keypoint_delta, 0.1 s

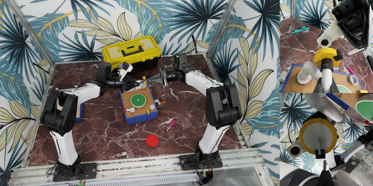R 32 650 502, -98 13 -12, 17 53 -83, 4. L -26 706 524, 96 25 14, 23 -37 -90, 13. Camera 882, -1 84 55, 100 1 0

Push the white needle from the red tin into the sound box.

R501506505500494493499492502 L500500500497505512503495489
